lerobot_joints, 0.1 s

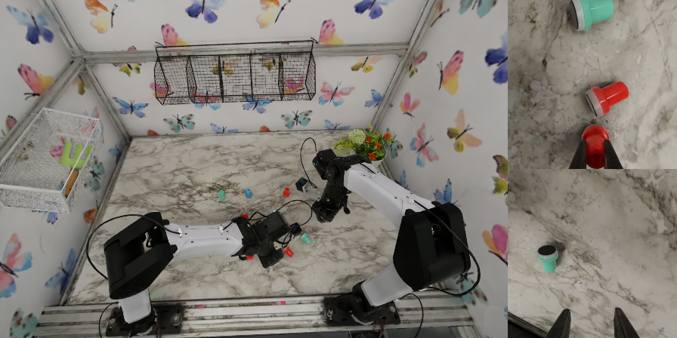R joints 15 90 67 -67 0 -31, 255 -236 105, -1 1 -100, 71 -70 -1, 37. L joints -65 107 65 -24 2 1, 168 -73 37, 15 -38 -91, -93 -38 0, 17. Camera -101 -6 808, 62 -1 -78, -4 -100 -1
{"right_j1.pos": 15.2, "right_j2.pos": 90.2, "right_j3.pos": 66.7, "right_j4.pos": -67.2, "right_j5.pos": 0.3, "right_j6.pos": -30.7, "right_grip.pos": 39, "left_j1.pos": -65.2, "left_j2.pos": 107.2, "left_j3.pos": 65.2, "left_j4.pos": -23.9, "left_j5.pos": 1.8, "left_j6.pos": 1.4, "left_grip.pos": 18}

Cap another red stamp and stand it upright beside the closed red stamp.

{"right_j1.pos": 15.2, "right_j2.pos": 90.2, "right_j3.pos": 66.7, "right_j4.pos": -67.2, "right_j5.pos": 0.3, "right_j6.pos": -30.7, "right_grip.pos": 39, "left_j1.pos": -65.2, "left_j2.pos": 106.2, "left_j3.pos": 65.8, "left_j4.pos": -25.5, "left_j5.pos": 1.6, "left_j6.pos": 0.9, "left_grip.pos": 0}
